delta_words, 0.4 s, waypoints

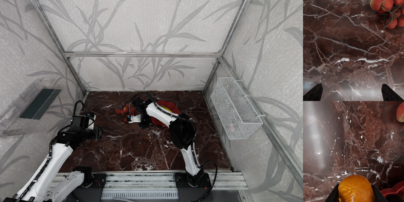R -52 789 447, -13 99 5, 4 -4 100, 43. L -344 720 364, 0 83 56, 100 1 0, 84. Camera 888, 0 76 65, 100 -1 0

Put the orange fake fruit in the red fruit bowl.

R right 152 up 27 away 107 tipaway 5 ccw 4 tipright 1 close 5 L right 0 open 1
